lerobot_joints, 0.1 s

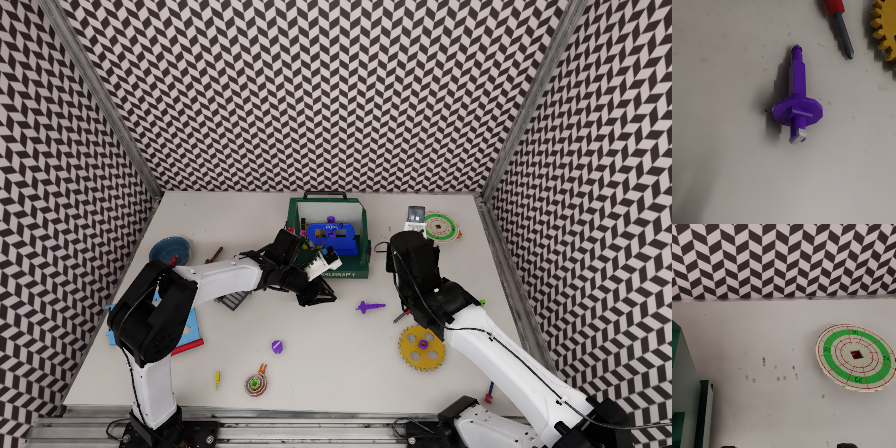R joints 30 64 51 -14 35 12, 349 -217 264, 91 -14 -39, -12 -99 8, 38. L joints -34 111 69 -15 39 16, 311 -37 75, -2 -76 -65, -88 -29 37, 20. Camera -109 -52 870, 64 0 -77, 0 -100 0
{"right_j1.pos": 29.7, "right_j2.pos": 64.1, "right_j3.pos": 50.9, "right_j4.pos": -13.8, "right_j5.pos": 35.3, "right_j6.pos": 12.1, "right_grip.pos": 41, "left_j1.pos": -34.4, "left_j2.pos": 111.4, "left_j3.pos": 69.3, "left_j4.pos": -14.6, "left_j5.pos": 39.4, "left_j6.pos": 15.7, "left_grip.pos": 21}

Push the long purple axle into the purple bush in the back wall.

{"right_j1.pos": 29.7, "right_j2.pos": 64.1, "right_j3.pos": 50.9, "right_j4.pos": -13.7, "right_j5.pos": 35.3, "right_j6.pos": 12.1, "right_grip.pos": 41, "left_j1.pos": -37.9, "left_j2.pos": 107.1, "left_j3.pos": 64.1, "left_j4.pos": -6.8, "left_j5.pos": 31.0, "left_j6.pos": 20.2, "left_grip.pos": 21}
